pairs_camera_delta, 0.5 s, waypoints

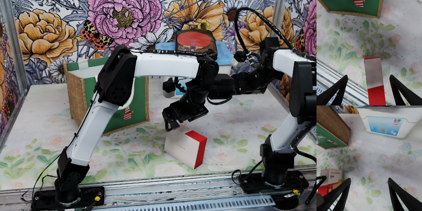R 267 -49 1169, -50 35 79, 83 -7 56, 81. L 67 57 1075, -28 59 76, 79 -31 53, 91. Camera 717, 0 -86 -50

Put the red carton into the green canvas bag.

R: position x=+0 y=+0 z=+0 rotation rx=+0.0 ry=+0.7 rz=+0.0 grip=+1 | L: position x=+27 y=+34 z=+9 rotation rx=-0.6 ry=-2.3 rz=-0.2 grip=-4
